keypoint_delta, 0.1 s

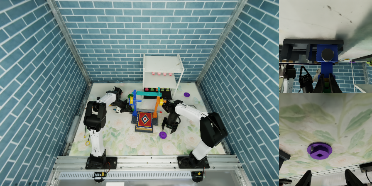R 207 828 317, -14 93 -33, 91 -1 -42, 56. L -60 820 483, 72 69 -9, 8 4 100, 10. Camera 892, 0 78 63, 100 0 0

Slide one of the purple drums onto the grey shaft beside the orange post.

R494500506495498501492499495 L498502498499499492501501512
